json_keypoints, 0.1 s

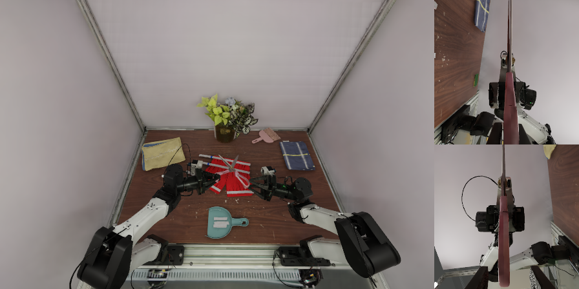R 237 -81 215, 22 97 3, -19 8 -98, 36. L 258 65 228, 30 -94 -14, 18 -9 98, 9. Camera -98 64 895, 63 0 -78, 0 -100 0
{"right": {"points": [210.2, -198.0, 210.8, 242.1, -83.1, 241.8, 231.3, -78.9, 187.3]}, "left": {"points": [222.7, 178.0, 244.7, 261.0, 63.4, 241.9, 255.8, 66.0, 213.5]}}

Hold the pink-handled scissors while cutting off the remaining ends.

{"right": {"points": [217.3, -182.7, 211.7, 250.0, -68.0, 240.9, 240.1, -64.0, 190.2]}, "left": {"points": [222.7, 178.0, 244.8, 260.2, 63.8, 237.6, 256.6, 65.6, 218.0]}}
